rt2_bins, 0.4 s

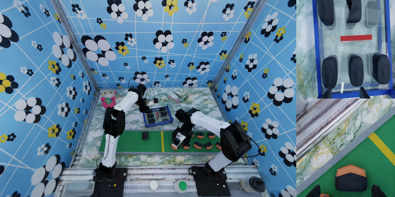R 161 -126 90, -41 32 -85, 66 75 -4, 66. L 415 68 102, 1 -41 -91, -99 -14 6, 38. Camera -112 64 893, 63 0 -77, -1 -100 -1

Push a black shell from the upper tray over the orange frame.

0 128 128 125 127 127 127 73 138 126 124 132 127 131 149
